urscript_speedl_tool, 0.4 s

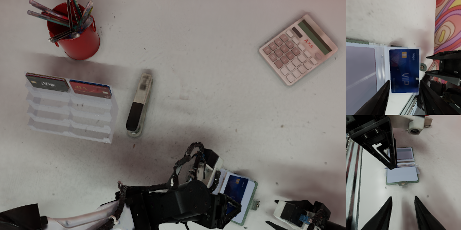R 206 765 -28, -69 63 35, 46 2 89, 44. L 103 777 -8, 77 64 2, 63 -74 -23, 55. Camera 817, -1 97 24, 100 1 0

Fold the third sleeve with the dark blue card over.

speedl(in_tool([0.013, -0.005, 0.028, 0.06, 0.05, -0.03]), a=5) # right
rq_move(128) # right
speedl(in_tool([0.002, -0.003, -0.006, -0.17, 0.00, -0.06]), a=5) # left
rq_move(130) # left
